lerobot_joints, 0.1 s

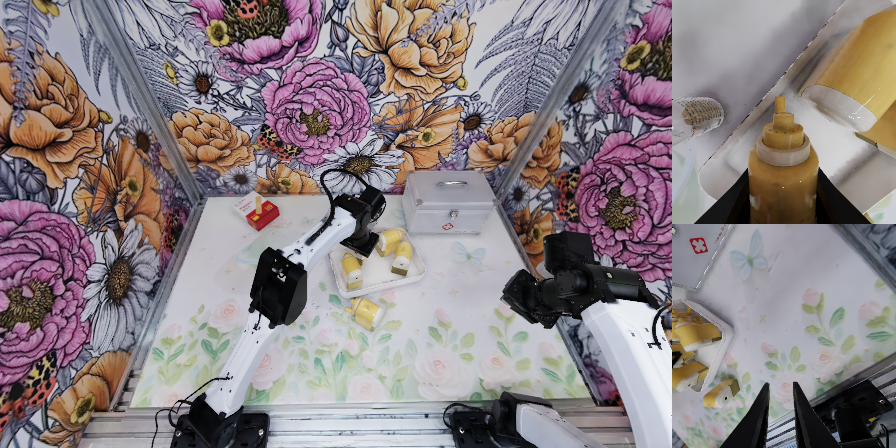R joints -11 62 61 -69 -4 35, 220 -335 192, 35 1 -94, -66 -71 -25, 25. L joints -36 146 139 -66 0 -3, 451 -23 76, 24 -15 -96, -55 -83 0, 48. Camera -62 58 798, 65 -1 -76, -1 -100 0
{"right_j1.pos": -10.6, "right_j2.pos": 62.4, "right_j3.pos": 61.3, "right_j4.pos": -69.2, "right_j5.pos": -3.7, "right_j6.pos": 34.8, "right_grip.pos": 27, "left_j1.pos": -36.0, "left_j2.pos": 146.3, "left_j3.pos": 138.7, "left_j4.pos": -66.0, "left_j5.pos": -0.5, "left_j6.pos": -2.6, "left_grip.pos": 52}

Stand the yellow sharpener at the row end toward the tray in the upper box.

{"right_j1.pos": -10.6, "right_j2.pos": 62.4, "right_j3.pos": 61.3, "right_j4.pos": -69.2, "right_j5.pos": -3.7, "right_j6.pos": 34.8, "right_grip.pos": 27, "left_j1.pos": -36.1, "left_j2.pos": 146.9, "left_j3.pos": 137.7, "left_j4.pos": -64.7, "left_j5.pos": -0.4, "left_j6.pos": -2.7, "left_grip.pos": 33}
